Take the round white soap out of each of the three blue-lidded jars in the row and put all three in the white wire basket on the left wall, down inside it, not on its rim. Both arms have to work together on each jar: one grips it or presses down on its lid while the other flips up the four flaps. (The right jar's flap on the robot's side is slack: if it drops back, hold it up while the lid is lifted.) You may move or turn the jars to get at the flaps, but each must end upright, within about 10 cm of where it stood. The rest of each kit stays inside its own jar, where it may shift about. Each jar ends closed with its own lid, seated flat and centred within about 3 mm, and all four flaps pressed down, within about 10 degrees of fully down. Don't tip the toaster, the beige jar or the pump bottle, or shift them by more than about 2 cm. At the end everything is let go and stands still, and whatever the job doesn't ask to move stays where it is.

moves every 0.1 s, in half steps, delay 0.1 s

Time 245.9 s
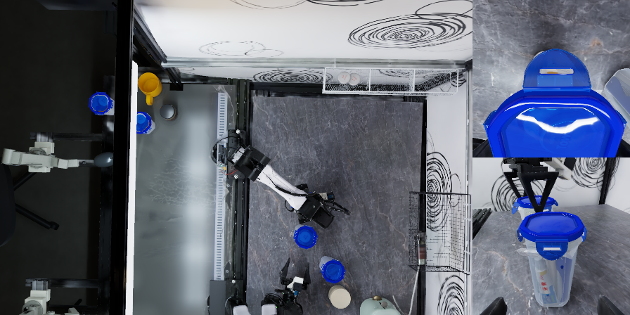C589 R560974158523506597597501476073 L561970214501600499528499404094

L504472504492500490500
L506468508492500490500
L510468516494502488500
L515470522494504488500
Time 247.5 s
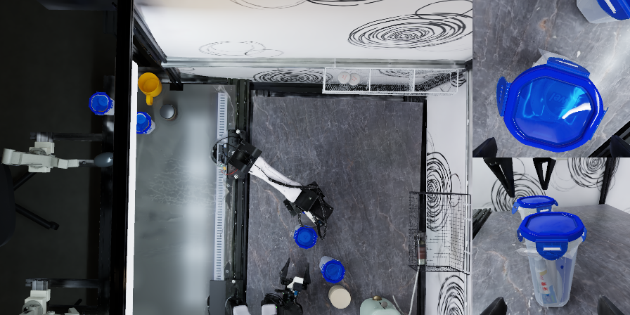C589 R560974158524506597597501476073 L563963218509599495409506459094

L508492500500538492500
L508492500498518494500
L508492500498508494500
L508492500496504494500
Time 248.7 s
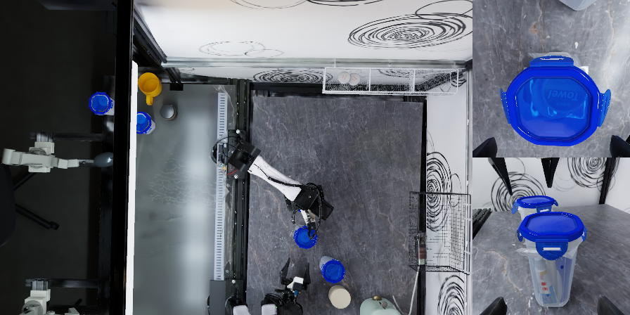C589 R560974158524506597597501476073 L564963219511599494404509475094

hold
L498502496
L498506494
L500510494502500504500
L500516494504502506500
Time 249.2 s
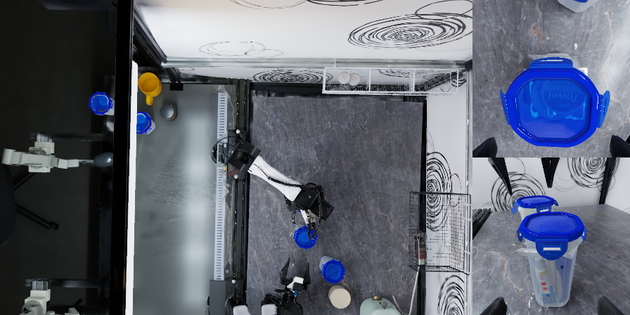C589 R560974158524506597597501476073 L565962218511599493404509475094

L498522494506502508500
L500526494506502510500
L500526496506500508500
L500524496506500508500
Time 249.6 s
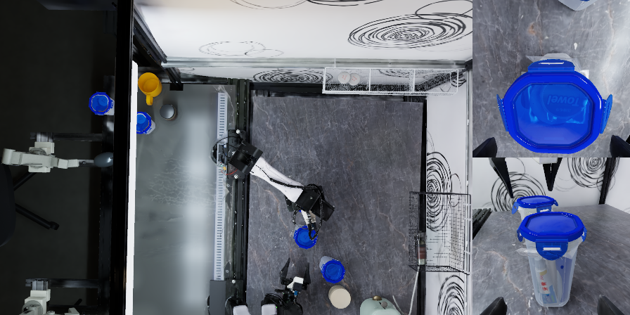C589 R560974158524506597597501476073 L565965218508600495403507475094

L498522496506500508500
L498522496506500508500
L498522496506500508500
L498522496506500508500
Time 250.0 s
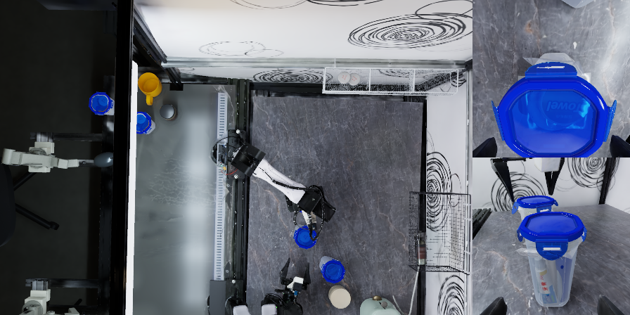C589 R560974158524506597597501476073 L565966218507600496403505475094

L498522496506500508500
L500522496506500508500
L500522498504500508500
L500520498504500506500
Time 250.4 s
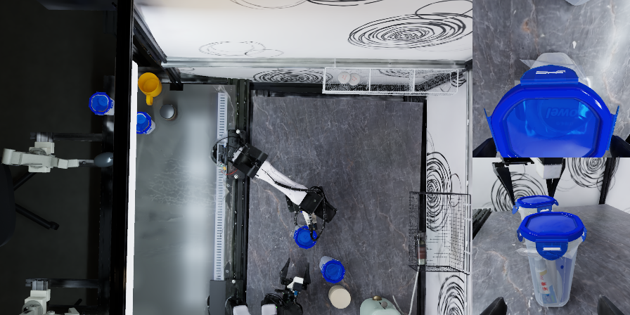C589 R560974158524506597597501476073 L565968218504600498403504476094

L500520496504500506500
L498522496506500506500
L498522496506500508500
L498522498506500508500
L498520498506500508500
L498520496506500506500
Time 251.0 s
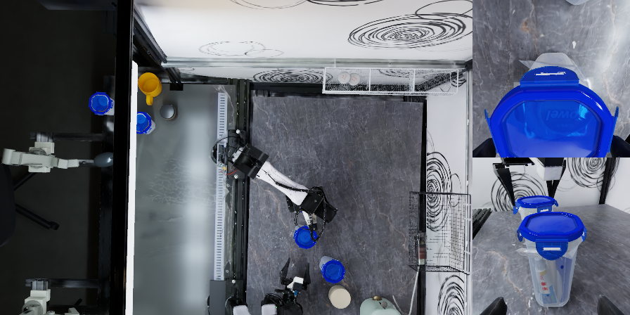C589 R560974158524506597597501476073 L565969218504600498403503476094

L498518496504500506500
L500516498504500504500
L498508498
L498500500
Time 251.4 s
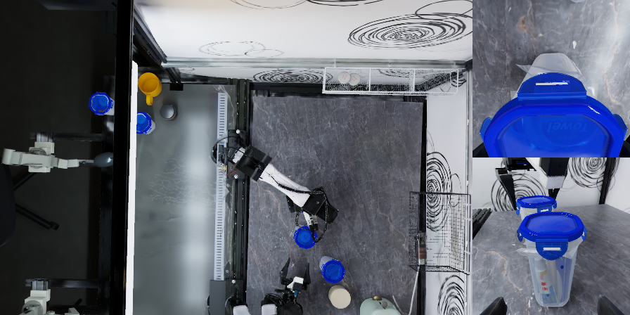C589 R560974158524506597597501476073 L565971217501600500403501475094

hold
L498498504
L498498504
L498498504
L498496504
L498496504
L498496504
L498496502
L498496502
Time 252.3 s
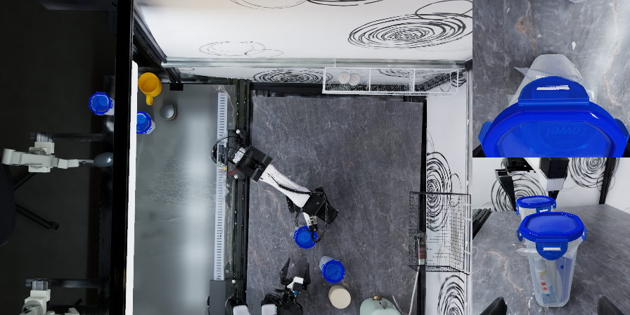C589 R560974158524506597597501476073 L565972217501600500403501476094

L500498502500500500476
L500500502500500502476
L500500500500500502482
L498500500500500502482
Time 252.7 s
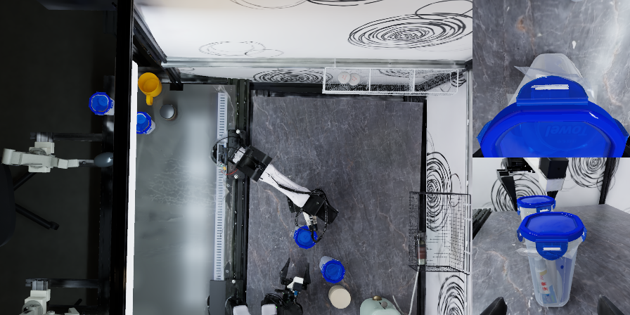C589 R560974158524506597597501476073 L565972217501600500403501476089

L498500498500502502482
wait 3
L500500500500500500514
L500498500500500500507
L498498498500500500506
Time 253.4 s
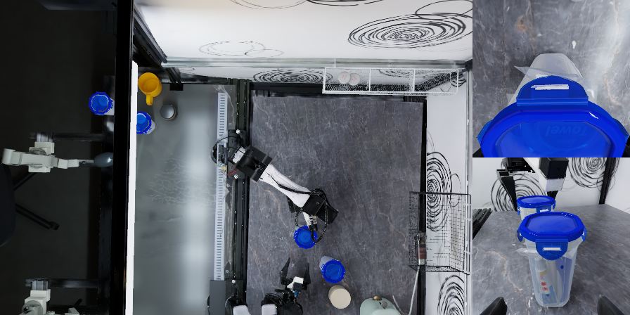C589 R560974158524506597597501476073 L565972217501600500403501476094

L500498498
L502496498
L504494498
L504490498496500496500
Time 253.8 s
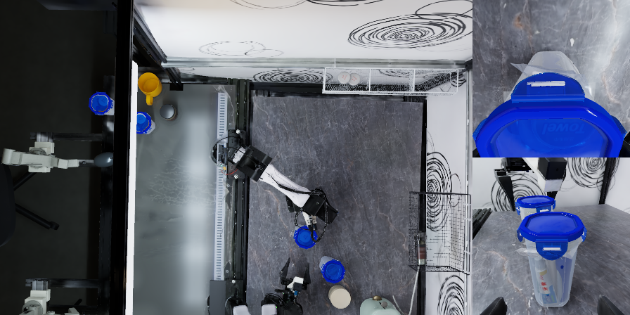C589 R560974158524506597597501476073 L565972218500600501403500476094

L506486496496500494500
L504482496494500492500
L504478496494500492500
L504474498494500490500
L504474496494500490500
L504472496492500488500
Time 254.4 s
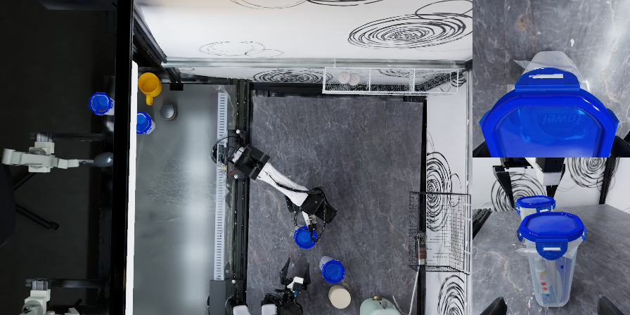C589 R560974158524506597597501476073 L564970218503600499403502476094

L504468498492500488500
L502464498492500486500
L502464498490500486500
L502464494490498488500
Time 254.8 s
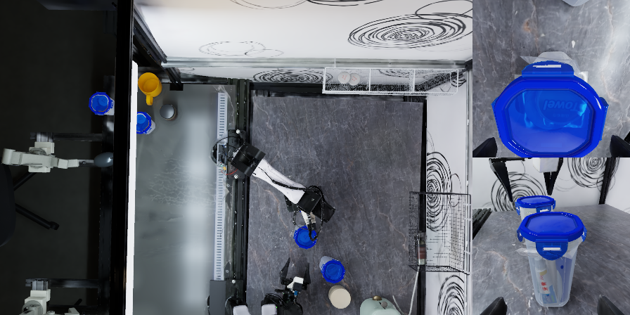C589 R560974158524506597597501476073 L564965218508600496403507475094

L502466490490498488500
L501470474486494492500
L503470460480490495500
L502470436474484495500
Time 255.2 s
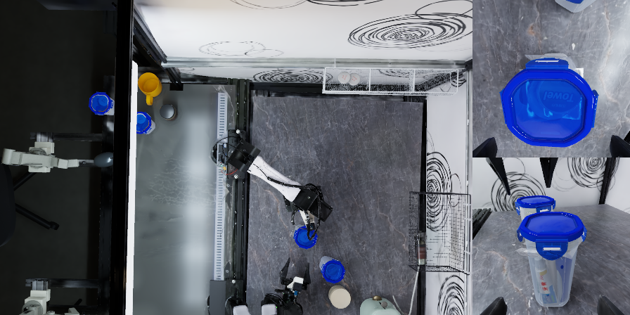C589 R560974158524506597597501476073 L563962217511599493404509474094

L502472420470480497500
L504478404468476497500
L511482394464474495500
L516490410470476495500
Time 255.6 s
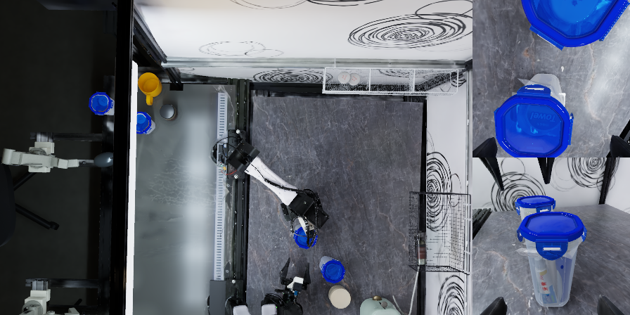C589 R560974158524506597597501476073 L561958206513598482406506466094

L520496411472478495500
L524498417474478495500
L526496417476480495500
L524496429478484495500
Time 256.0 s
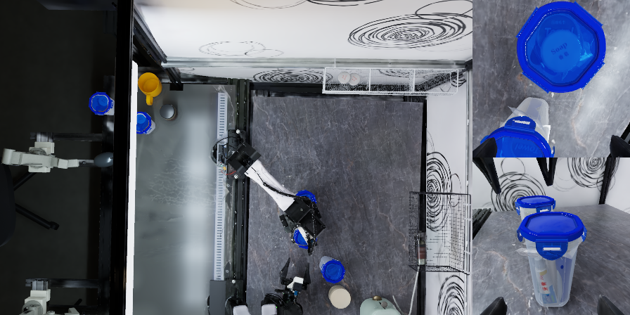C589 R560974158524506597597501476073 L561959196516595475410503457094

L524496437482486492500
L525496445484488492500
L523500449486490492500
L525500455488490492500
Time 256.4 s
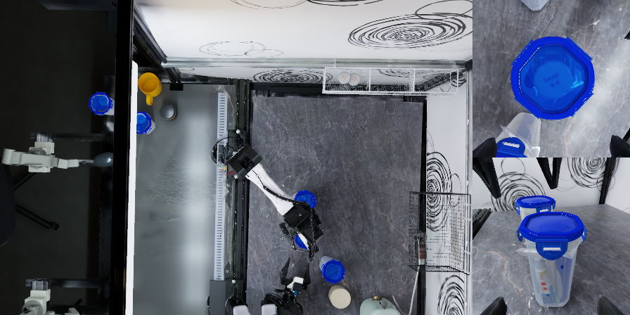C589 R560974158524506597597501476073 L561959190517594471412502453094

L527500459488490492500
L525500463490492492500
L525500463490492492500
L523502463490494492500
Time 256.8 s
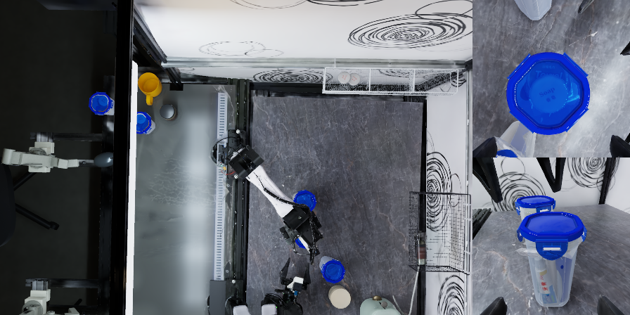C589 R560974158524506597597501476073 L562959187519593468413501451094

L523500467492494492500
L523500473494496492500
L521500477494496494500
L521498479494496494500
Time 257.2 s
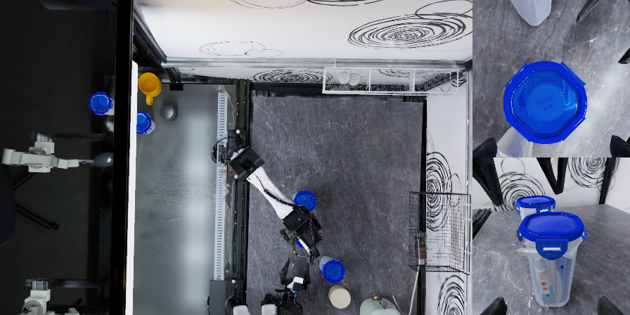C589 R560974158524506597597501476073 L562960185520592467414500450094

L521498479494498494500
L520498481494498494500
L518498484496498494500
L512496490496498496500
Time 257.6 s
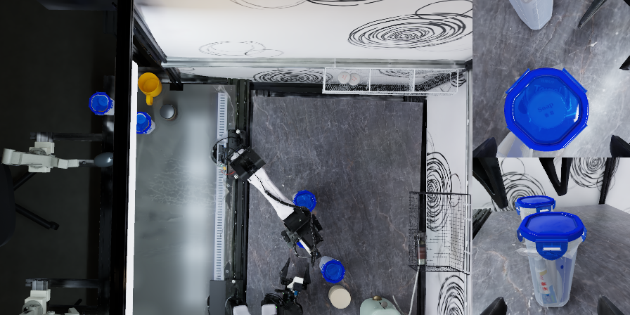C589 R560974158524506597597501476073 L564960184521592466414501449094

L508496494
L504498498
hold
hold
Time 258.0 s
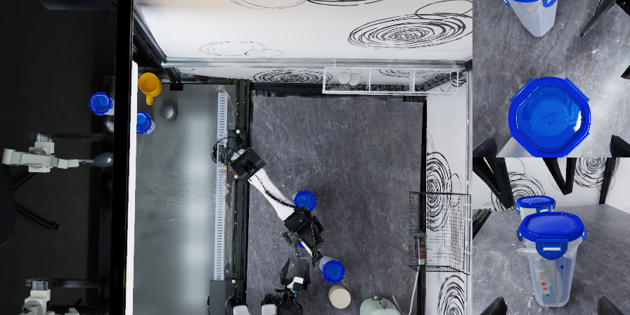C589 R560974158524506597597501476073 L565959182522591465414501448094

hold
L500502500
L502502498
L506506496
L510508494502500500500
L512510492502500502500
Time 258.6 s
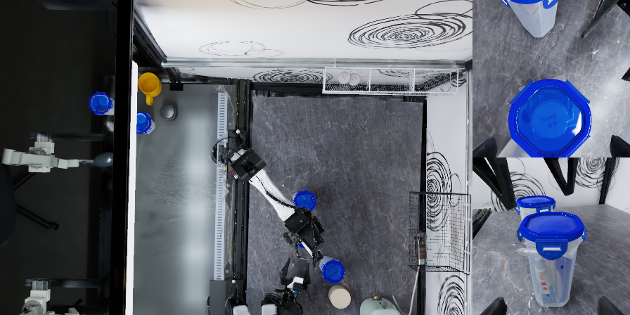C589 R560974158524506597597501476073 L566960182522591465414501448094

L512510490
L510512492504500502500
L506516496
L504518500504500504500
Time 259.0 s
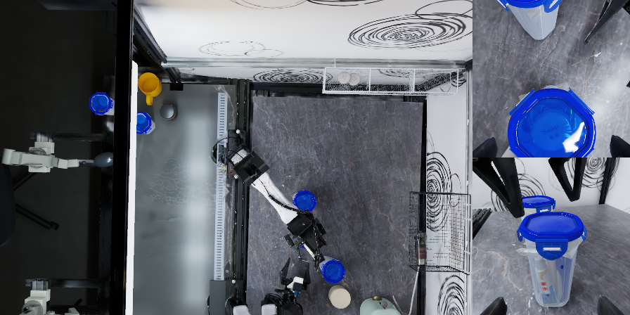C589 R560974158524506597597501476073 L567962180521592466414501448094

L502520502506500504500
R500500508498502500500 L500520502506500504500
R500500516 L500520502506500504500
R507502528498508502500 L500518504504500504500
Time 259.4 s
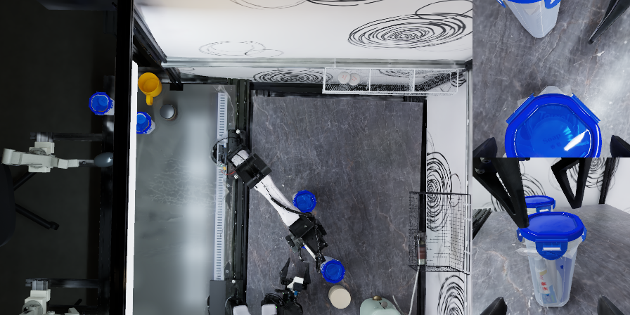C589 R560975158524506597597501476073 L568965179520593468414501448094

R507500540498510502500 L500516504
R509498534498512500500 L498512504
R515498528500514500500 L498512504504500504500
R517496522500514500500 L498514504
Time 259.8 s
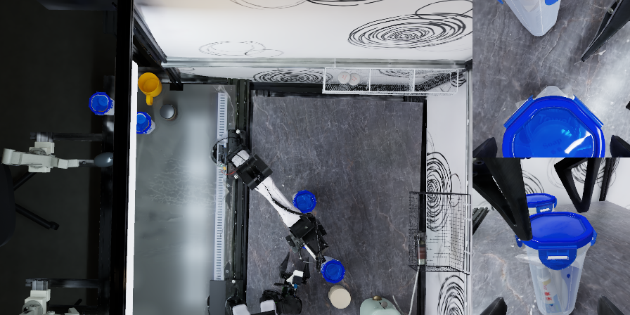C589 R560975164526508596596502473073 L568966179519593469414501448094

R515496522500512500500 L498516504
R513496520500510500500 L498512506
R512496518500510500500 L498508506
R512494514502508500500 L496508506
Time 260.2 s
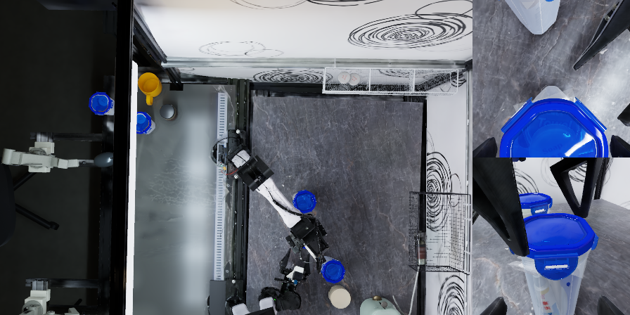C589 R561976167530509595595502469073 L568967179519594470414500448094

R512494514502508500500 L496510506
R512494516502508500500 L496512506504500504500
R510492516502506498500 L496512506
R508490512 L496512506
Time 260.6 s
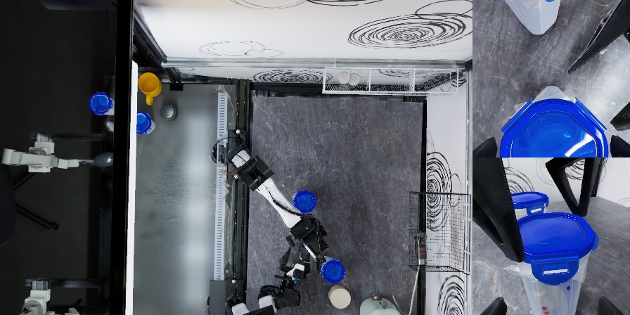C589 R561977168533510594594504467073 L568967179519594470414500448094

R510490506 L496508506
R508490504 L496506506
R506488506 L496506506
R506488506 L496504506
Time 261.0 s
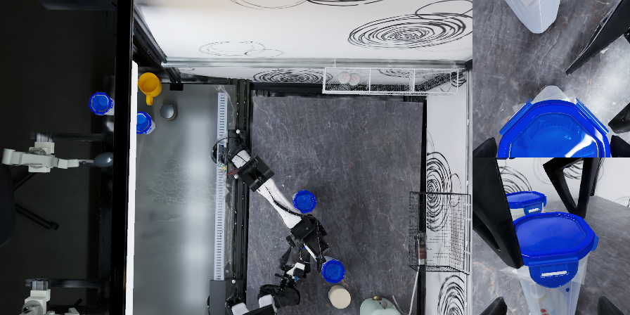C589 R562977169534510593594504465073 L568968179518594471414500448094

R504490506 L498504506
R502492504 L498504504
L500502504
hold
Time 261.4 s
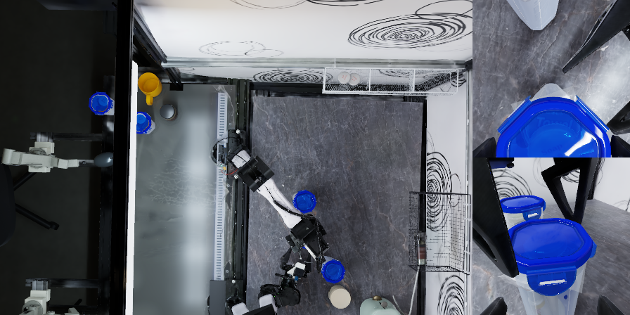C589 R562975169535509593594503465073 L568968180517594471414500448094

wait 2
L500500498500500500495
L498500496500500500495
R502500502 L498500496500500500494
R502500504500498500500 L498500496500502498494
